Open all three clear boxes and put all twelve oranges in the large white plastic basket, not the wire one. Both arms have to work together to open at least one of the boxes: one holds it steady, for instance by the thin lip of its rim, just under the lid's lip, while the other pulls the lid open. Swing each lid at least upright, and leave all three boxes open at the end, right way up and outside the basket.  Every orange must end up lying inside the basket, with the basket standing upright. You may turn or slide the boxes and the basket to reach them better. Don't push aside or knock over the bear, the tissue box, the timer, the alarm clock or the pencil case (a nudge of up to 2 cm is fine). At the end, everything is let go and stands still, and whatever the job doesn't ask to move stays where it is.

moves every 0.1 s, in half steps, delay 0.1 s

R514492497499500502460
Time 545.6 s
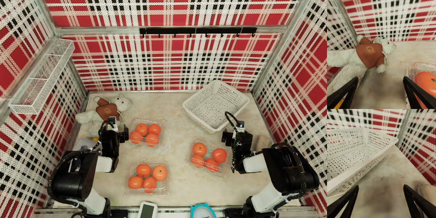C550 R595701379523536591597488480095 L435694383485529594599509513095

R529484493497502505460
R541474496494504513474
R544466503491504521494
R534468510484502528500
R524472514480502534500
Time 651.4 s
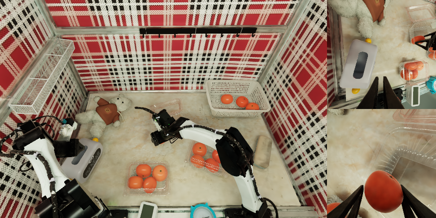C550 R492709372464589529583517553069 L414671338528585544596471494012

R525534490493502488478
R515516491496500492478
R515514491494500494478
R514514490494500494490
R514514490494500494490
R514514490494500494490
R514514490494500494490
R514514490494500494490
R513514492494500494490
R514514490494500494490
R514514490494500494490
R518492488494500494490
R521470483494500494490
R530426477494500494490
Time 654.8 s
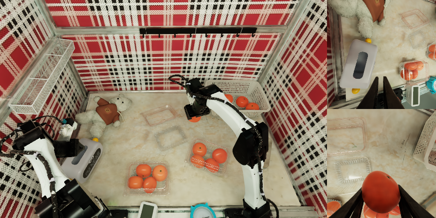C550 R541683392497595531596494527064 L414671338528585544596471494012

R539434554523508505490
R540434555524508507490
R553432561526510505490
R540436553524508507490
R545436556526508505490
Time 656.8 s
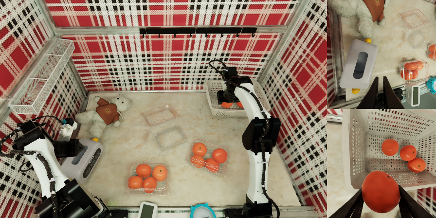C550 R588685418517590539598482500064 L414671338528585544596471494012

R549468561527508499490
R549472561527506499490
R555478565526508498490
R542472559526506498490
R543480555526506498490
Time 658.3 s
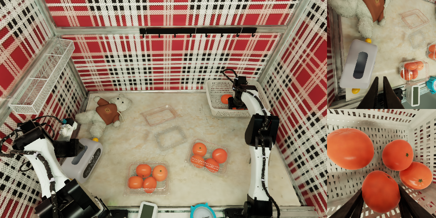C550 R612709424527591533596475488064 L414671338528585544596471494012

R505470537522500500490
R501474534521500502490
R502478530519500500490
R503476528518500502490
R501478527516500501490
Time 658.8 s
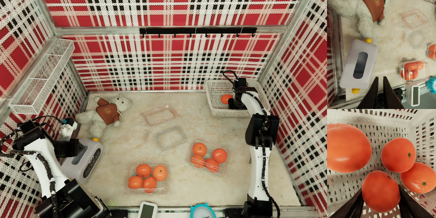C550 R613710425528590534596475488064 L414671338528585544596471494012

R499478523515500503490
R499478523514500504490
R499478523514500504490
R497478522514500504490
R497476522514500504490
R497478522514500504490
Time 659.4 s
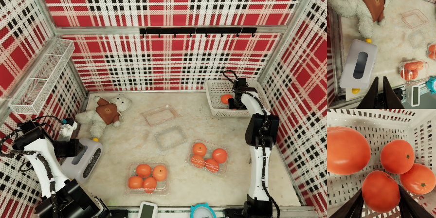C550 R613710426529589535596474487064 L414671338528585544596471494012

R498478518512498503490
R496480514509500504490
R496478509506500502490
R494480506
R494480506
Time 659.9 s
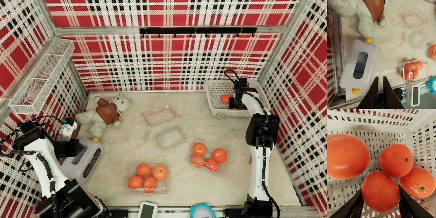C550 R614710428528588538596475486064 L414671338528585544596471494012

R494480506
R494480506
R498482503
R502486501
R503490499
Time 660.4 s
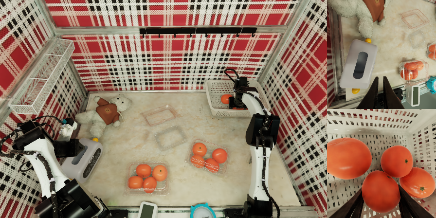C550 R613709428526588539596477486064 L414671338528585544596471494012

R503492499
R503492499
R504492501
R503492502
R503492502
R502494501
hold
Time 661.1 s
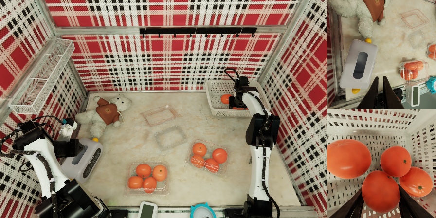C550 R613708428527588539596477486064 L414671338528585544596471494012

hold
hold
hold
R501500498500500500521 L521506504498504496488
R501500498502500501521 L542512509494506494488
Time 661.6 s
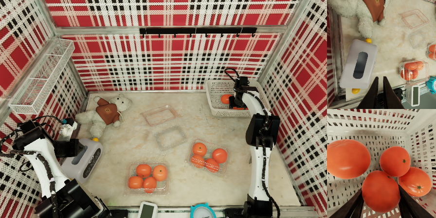C550 R613708428527588539596477486067 L414671338528585544596471494002

R500500500502498501517 L566522512492510490500
L578526513489510488500
R496504502 L578526513489508488500
R497508501 L577524515489508488500
R498508499 L577524515489506488500
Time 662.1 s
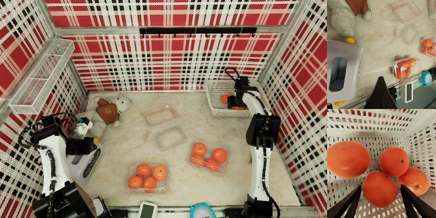C550 R613707428527587540596477485083 L430676340540585533592463485000

R497504501 L578526516489506488500
L552518513492500490500
R496488499 L552520513491500489500
R496480495 L561522514489502488500
R494470491 L581528515487508484500
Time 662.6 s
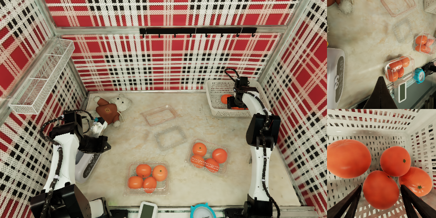C550 R613707428527588540596477486083 L443679342546585525589457482000

R497472491 L560522511489504488500
R496464492501500498500 L556520513489502488500
R496458495503502499500 L563520513489502488500
R495450497506502499500 L582526513486506486500
R497456498 L563520510489504488500
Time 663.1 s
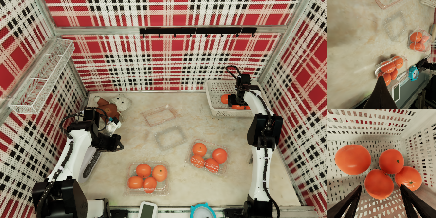C550 R613701428527587542596477485083 L458683343553584514584450479000

R493436496512502503500 L560518511491502489500
R489418491518504509500 L566516512491502489500
R487406484521506516500 L583520512487506487500
R488430492517506514500 L564518509489504491500
R490450479511504519460 L562512515491502492500
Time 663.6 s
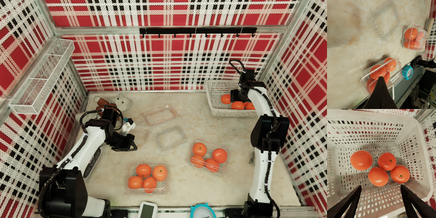C550 R611687426524583550597482483083 L470687344557582505581445478000

R488474461505504525460 L570506517494502491500
R488480442501504532460 L585508520492504490500
R495478461502504526466 L566502520497502491500
R497476457504502527476 L564500523497500491500
R493490442499498531492 L571498523497500491500
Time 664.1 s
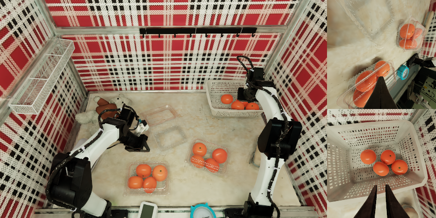C550 R610678418514583554598496481012 L484690344560580497578441479000

R489502423493496536500 L587502524496502492500
R492500447496496528500 L570500517496502492500
R489500445494494527500 L567500518496500492500
R482510433493490529500 L571502520496500492500
R481520413488488533500 L588504520497502491500
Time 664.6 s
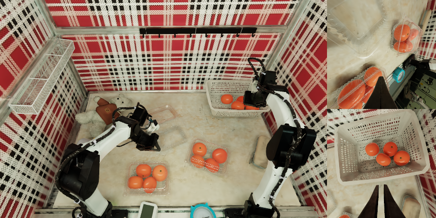C550 R609677406500585553598511483012 L496691345562578492576438479000

R488514435491490525500 L569504515498502492500
R486510438492490526500 L568508514496500492500
R479518431493486529500 L572512514494498491500
R476528410490484534500 L585518516492500490500
R482518433492488526500 L568514509494502491500
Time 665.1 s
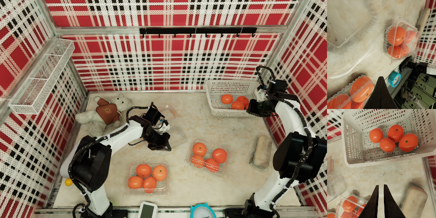C550 R608679389482586548595528486012 L512695346563576487574435480000

R478514435494488527500 L553522506494498491500
R471518431495488530500 L544532505494496491500
R469528413491486535500 L543546504492496490500
R478520435493490529500 L532544502493498493500
R473520436495490530500 L526538493493498496500
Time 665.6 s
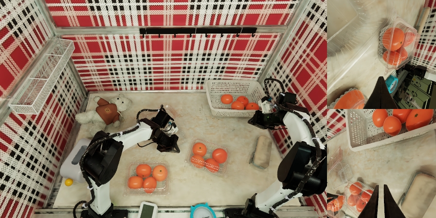C550 R606682375468583546590541488012 L520702346566573483571432484000

R467522430495490533500 L524526497
R464530414494492539500 L525524495
R474518437495494533500 L518522495
R469518439497494534500 L509522497
R464520435497494537500 L504516501
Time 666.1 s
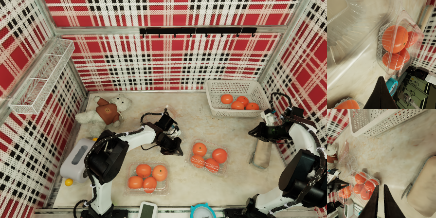C550 R603686363455578544583554490012 L523704345567572483570431485000

R462528420494498542500 L502514501
R461526417496500543500 L503514499
R457526416496502546500 L501516498
R456524421496502546500 L501514498
R454522421496504546500 L499508497
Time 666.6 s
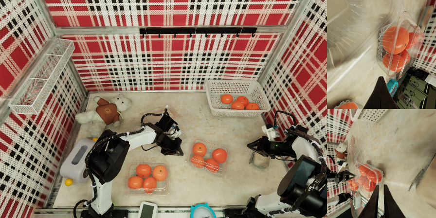C550 R598693347442568544570570485012 L523705345567572483571431486000

R451520422496504546500 L500502500
R450518424497506544500
R442514428498508547500
R439512433501510546500
R437508439502510544500
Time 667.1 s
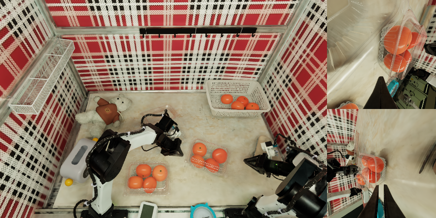C550 R592700334433557547555581480012 L523706345567572483571431486000

R453496462501508534500
R456492476502506530500
R457492486501506527500
R455498485500508526500
R462498489501508524500
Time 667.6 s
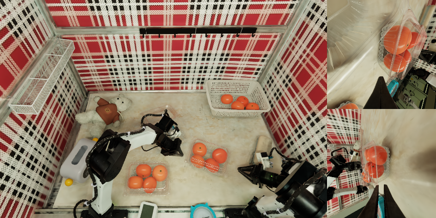C550 R583704326427547550543588479012 L524706345567572483570431486000

R470496495500508522500
R474496495497508522500
R478494497496506521500
R477494499497506519500
R476494501497504519500
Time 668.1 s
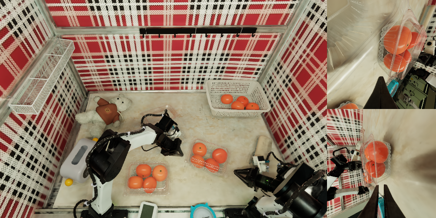C550 R580705325427544552539590480012 L524706345567572483570431486000

R473496501497504519500
R477492502495504518500
R483490501495504518500
R487488501496504517500
R488488500493504517500
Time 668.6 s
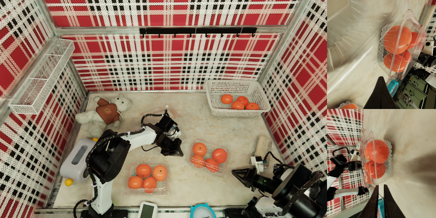C550 R578706325427543553539590481012 L524706345567572483570431486000

R488488497493504517500
R486488496493502517500
R486490496493502517500
R487492494493500514500
R491494496496500509500
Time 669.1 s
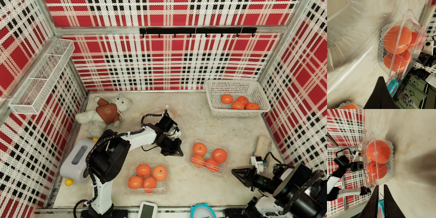C550 R577705325425539554533592479012 L524706345567572483570431486000

R495496497
hold
hold
hold
hold
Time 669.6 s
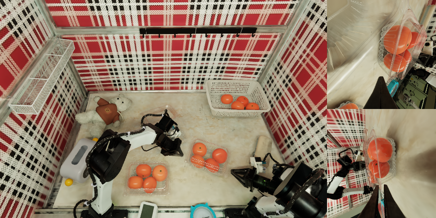C550 R577704325424538553530593477012 L523706345567572483570431486000

hold
R496504502 L508500498
R492504504 L515502495
R489504505 L518502495
R493502510 L518502498
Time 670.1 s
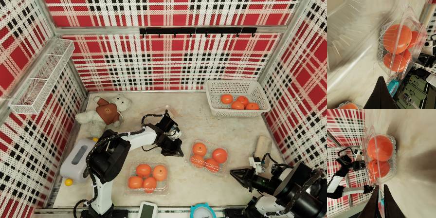C550 R575705324423538552530593477012 L524706343567572482570431485000

R496502514 L516500501
R496500514 L517500504
R495500516 L520498506
R495500516 L521498504
R495500516 L522498507
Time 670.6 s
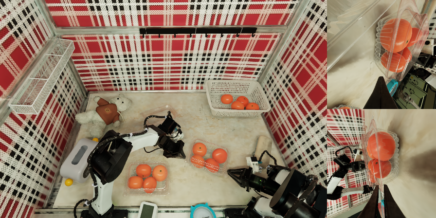C550 R572705325423538552531592478012 L526706342567572481570430485000

R493500514 L522500507
R492500512 L523500505
R493500507 L521500504
R493500503 L522500500
R493500500 L522500500
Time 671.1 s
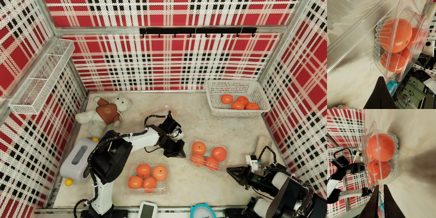C550 R572705327426539554533592478012 L527706343567573483571431487000

R494500498501500503488 L522500500
R494500498501498503488 L522500500
R494500498 L522500500
R496498499 L523500498
R496498499 L522500500
